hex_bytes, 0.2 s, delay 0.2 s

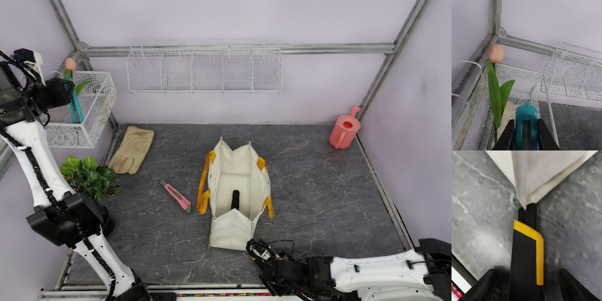R 136 851 212, -35 86 36, 71 -1 70, 68. L -455 438 597, 10 33 94, 97 -26 -1, 24. Camera 866, 0 77 63, 100 0 0

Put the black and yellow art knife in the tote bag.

80280B8018008008004267AC7DF85C8127B57D9FFF
